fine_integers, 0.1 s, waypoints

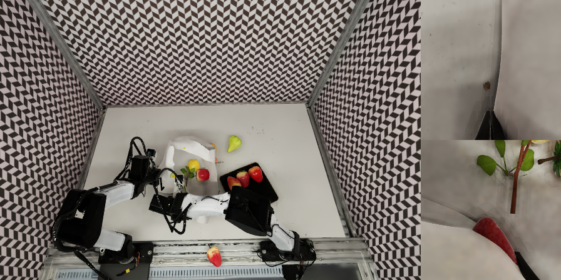R 197 106 27, 50 7 -86, 6 -100 -5, 48. L 331 233 29, 61 -12 -79, -20 -98 0, 2. Camera -111 -29 978, 54 1 -84, -1 -100 -2
19735,10646,2724,-29694,-723,-8072,4848,33056,23274,2903,28931,-2859,10035,209

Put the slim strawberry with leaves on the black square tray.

19334,10762,4673,-29729,-765,-8005,576,33150,23249,2980,28939,-2883,10038,0
